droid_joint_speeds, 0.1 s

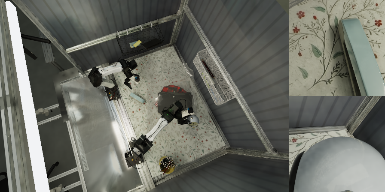R joints 25 103 88 -27 56 11, 472 -236 254, 72 -57 -39, -43 -81 40, 50. L joints 11 67 47 -68 45 73, 198 225 139, 16 -69 -71, -91 -39 17, 89. Camera 103 -252 1375, 11 27 -96, 93 -37 0

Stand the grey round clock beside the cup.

[-0.29, 0.30, 0.48, -0.52, -0.11, 0.49, 0.91, 0.32, -0.16, -0.49, -0.02, 0.03, 0.94, 0.06]
